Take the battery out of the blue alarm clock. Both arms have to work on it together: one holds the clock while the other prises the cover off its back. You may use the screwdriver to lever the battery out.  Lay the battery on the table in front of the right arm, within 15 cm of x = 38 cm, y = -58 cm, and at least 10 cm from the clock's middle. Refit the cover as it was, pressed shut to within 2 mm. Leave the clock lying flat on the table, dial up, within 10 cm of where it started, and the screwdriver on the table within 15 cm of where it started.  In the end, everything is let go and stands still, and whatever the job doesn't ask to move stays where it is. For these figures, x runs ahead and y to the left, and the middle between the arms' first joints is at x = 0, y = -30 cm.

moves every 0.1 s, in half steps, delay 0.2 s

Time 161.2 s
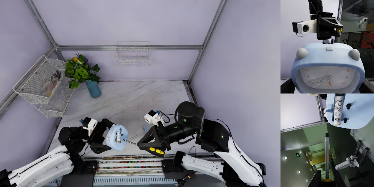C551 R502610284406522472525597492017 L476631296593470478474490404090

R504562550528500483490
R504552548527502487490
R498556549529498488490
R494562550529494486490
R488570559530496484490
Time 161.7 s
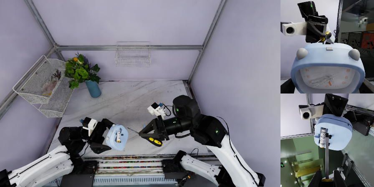C551 R502618295407533482532594507017 L476631296593470478474491404090

R481582563526494481490
R477586563526494481490
R475586564528496483490
R482564547521496488490
R481558545524496491490
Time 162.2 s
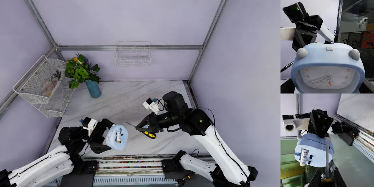C551 R497631307412545486541588523017 L476631296593470478474491404090

R474560548525496489490
R466578556526496485490
R475566544519496488490
R474566539521494488490
R472566539523494488490
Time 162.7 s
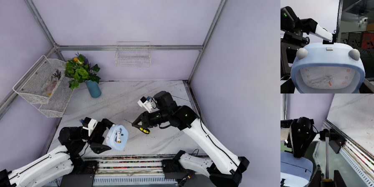C551 R492641316415552491546581535017 L476631296593470478474491404090

R464578546525492487490
R474566536519494488490
R474568538521494488490
R472568537523494488490
R464582544525492487490
